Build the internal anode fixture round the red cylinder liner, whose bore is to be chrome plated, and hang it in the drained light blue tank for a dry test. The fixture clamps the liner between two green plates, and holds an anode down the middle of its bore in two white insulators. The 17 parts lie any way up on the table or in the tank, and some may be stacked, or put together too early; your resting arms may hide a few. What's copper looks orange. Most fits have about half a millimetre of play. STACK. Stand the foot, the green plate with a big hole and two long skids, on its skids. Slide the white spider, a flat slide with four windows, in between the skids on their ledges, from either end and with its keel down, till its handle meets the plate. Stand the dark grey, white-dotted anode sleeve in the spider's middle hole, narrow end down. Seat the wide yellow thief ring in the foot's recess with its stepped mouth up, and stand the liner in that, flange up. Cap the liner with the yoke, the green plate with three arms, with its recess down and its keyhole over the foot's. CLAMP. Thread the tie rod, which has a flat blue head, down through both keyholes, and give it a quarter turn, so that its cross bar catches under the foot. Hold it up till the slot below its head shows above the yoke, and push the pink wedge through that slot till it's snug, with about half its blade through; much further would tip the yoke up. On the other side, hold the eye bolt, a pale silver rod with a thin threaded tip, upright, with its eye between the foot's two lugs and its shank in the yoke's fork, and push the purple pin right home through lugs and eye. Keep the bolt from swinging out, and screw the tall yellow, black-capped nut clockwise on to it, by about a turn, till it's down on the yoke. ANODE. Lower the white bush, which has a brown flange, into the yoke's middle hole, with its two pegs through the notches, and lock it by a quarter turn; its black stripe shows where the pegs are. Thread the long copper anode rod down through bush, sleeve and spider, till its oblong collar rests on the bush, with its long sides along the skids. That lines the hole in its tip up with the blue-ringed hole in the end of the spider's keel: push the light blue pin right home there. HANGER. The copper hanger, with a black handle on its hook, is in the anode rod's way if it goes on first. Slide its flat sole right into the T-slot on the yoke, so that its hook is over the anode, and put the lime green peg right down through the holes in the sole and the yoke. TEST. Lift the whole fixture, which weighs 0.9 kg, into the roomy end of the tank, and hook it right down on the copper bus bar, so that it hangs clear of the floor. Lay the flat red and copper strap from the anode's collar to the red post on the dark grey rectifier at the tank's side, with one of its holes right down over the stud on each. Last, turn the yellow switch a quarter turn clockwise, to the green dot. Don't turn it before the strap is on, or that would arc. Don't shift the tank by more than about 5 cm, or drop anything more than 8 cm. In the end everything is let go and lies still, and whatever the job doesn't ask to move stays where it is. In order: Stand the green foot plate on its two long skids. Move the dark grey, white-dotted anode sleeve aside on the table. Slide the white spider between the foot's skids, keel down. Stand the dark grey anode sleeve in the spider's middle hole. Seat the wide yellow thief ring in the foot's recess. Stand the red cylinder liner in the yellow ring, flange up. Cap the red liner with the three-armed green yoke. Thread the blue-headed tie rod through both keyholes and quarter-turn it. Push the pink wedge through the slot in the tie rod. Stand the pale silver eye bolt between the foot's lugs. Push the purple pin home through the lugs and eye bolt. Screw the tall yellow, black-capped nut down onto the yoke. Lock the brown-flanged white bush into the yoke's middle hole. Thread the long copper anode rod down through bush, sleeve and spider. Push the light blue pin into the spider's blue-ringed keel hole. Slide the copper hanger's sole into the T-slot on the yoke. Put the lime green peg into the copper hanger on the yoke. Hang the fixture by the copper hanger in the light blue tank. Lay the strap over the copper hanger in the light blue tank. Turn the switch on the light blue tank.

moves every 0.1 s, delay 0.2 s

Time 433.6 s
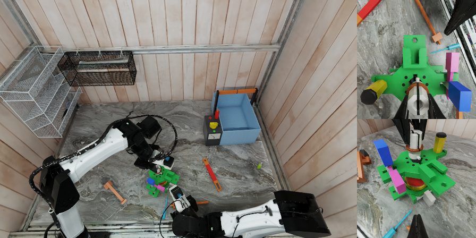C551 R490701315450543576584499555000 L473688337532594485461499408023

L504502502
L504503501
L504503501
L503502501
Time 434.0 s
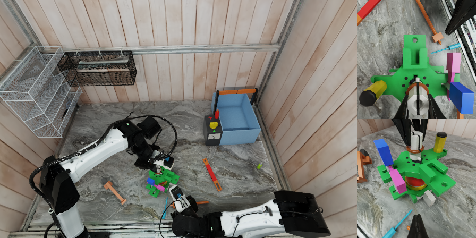C551 R490701314450543575583500555000 L473689337532594485461499408023

L504502501
L504502501
L504502501
L504502501
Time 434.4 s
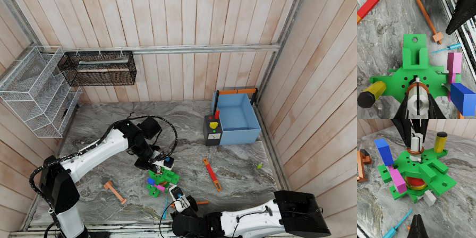C551 R490701314450543575583500555000 L473689337532594485461499408023

L504503501
L503505501
L503507501
L500500500500500500490
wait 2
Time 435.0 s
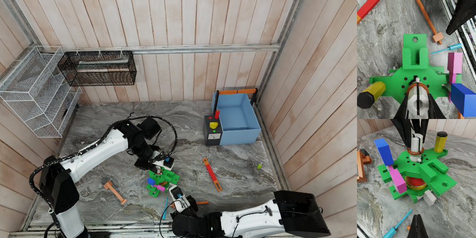C551 R490701314450543575583499555000 L473690337533593485461499408023

hold
L500499501
L500497502500500499490
L502496503
L504496504500500498490
L504496504
L504496504
L504496504
L504496504
L503496503
L502496501
L501497500
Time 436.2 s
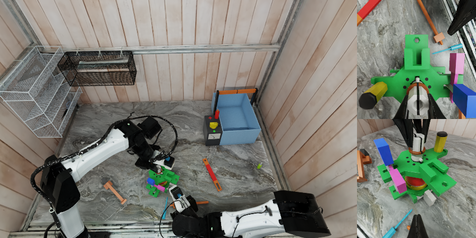C551 R490701314450543575583499555000 L474690338533593485461499408023

L501498499
hold
L500500500
hold
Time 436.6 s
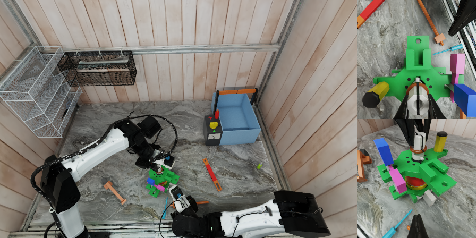C551 R490701314450543575583499555000 L474689338534593485461499408023

L499502500
L500503500
L500503500
L500504500
L500504500
L500505500
L500506500
L500507500
L499510500
L499512499
